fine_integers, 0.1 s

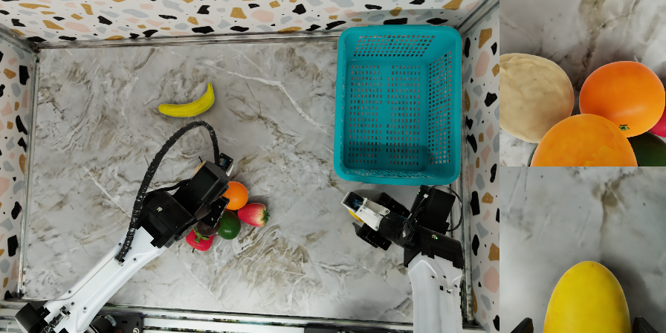R 313 -347 30, 22 36 -91, 84 -54 -1, 68. L 343 13 80, 12 -7 -99, -50 -87 0, 51. Camera 361 -167 854, 7 12 -99, 1 -99 -12
31279,-34656,3000,-25173,-13818,-5563,6812,34328,1257,8048,29889,-7977,2129,5079

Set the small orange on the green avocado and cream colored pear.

31281,-34650,2999,-25173,-13822,-5562,6634,34331,1260,8047,29886,-7993,2130,4348
